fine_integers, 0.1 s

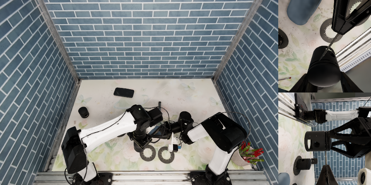R 184 -15 153, -32 95 -1, 0 1 100, 2. L 143 60 174, -2 1 -100, -71 -71 0, 56. Camera -130 62 889, 64 0 -77, -1 -100 0
18441,-1490,15256,3318,-20491,-20356,165,14279,6038,17430,-29007,11971,313,5612

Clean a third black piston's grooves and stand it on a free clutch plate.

18408,-1501,15316,3382,-20466,-20366,0,14274,6019,17429,-30273,8350,314,1518
